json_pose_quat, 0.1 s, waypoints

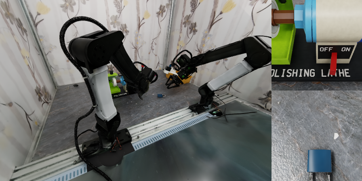R 202 -169 92, 31 64 -70, 88 -47 -4, 53. L 265 86 102, 91 -1 -42, -1 -100 -1, 26. Camera -328 326 430, 80 -37 -48, -42 -91 0
{"right": {"position": [0.202, -0.169, 0.092], "rotation": [0.215, -0.796, -0.465, -0.323], "gripper": 0.053}, "left": {"position": [0.265, 0.086, 0.102], "rotation": [0.001, -0.843, 0.006, -0.537], "gripper": 0.026}}

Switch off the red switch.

{"right": {"position": [0.201, -0.169, 0.092], "rotation": [0.216, -0.796, -0.465, -0.321], "gripper": 0.054}, "left": {"position": [0.289, 0.072, 0.078], "rotation": [0.003, -0.845, 0.001, -0.534]}}
